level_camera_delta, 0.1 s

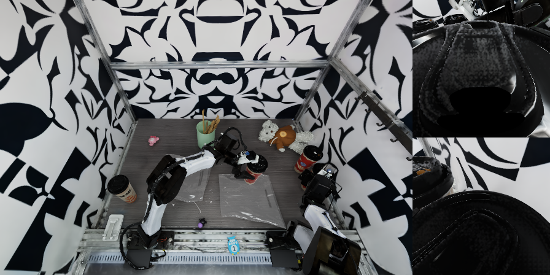R 537 775 380, 62 37 69, 74 0 -67, 87. L 216 728 389, 89 37 -27, -31 5 -95, 75. Camera 895, 0 78 62, 100 0 0

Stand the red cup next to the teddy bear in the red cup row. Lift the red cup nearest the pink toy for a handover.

R500502499499500500501 L500518493495504502499
